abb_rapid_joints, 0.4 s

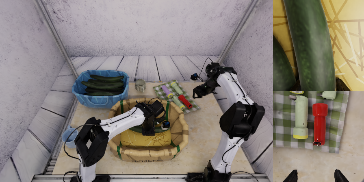R joints -8 117 116 -77 -10 -33, 437 -345 175, 23 11 -97, 42 -91 -1, 48. L joints -52 110 88 -57 4 40, 241 -20 94, 6 -18 -98, -100 3 -7, 41. Camera -70 61 803, 66 -1 -75, -3 -100 -1
T_ROB_R: MoveAbsJ [-8.0,117.2,115.6,-77.5,-9.8,-33.3], vmax, fine, tool0;
T_ROB_R: g_MoveTo 48.2;
T_ROB_L: MoveAbsJ [-51.8,110.4,87.9,-57.4,3.5,39.6], vmax, fine, tool0;
T_ROB_L: g_MoveTo 41.4;

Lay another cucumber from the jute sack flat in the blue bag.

T_ROB_R: g_MoveTo 47.9;
T_ROB_L: MoveAbsJ [-51.8,110.4,87.8,-57.0,3.0,39.6], vmax, fine, tool0;
T_ROB_L: g_MoveTo 22.1;
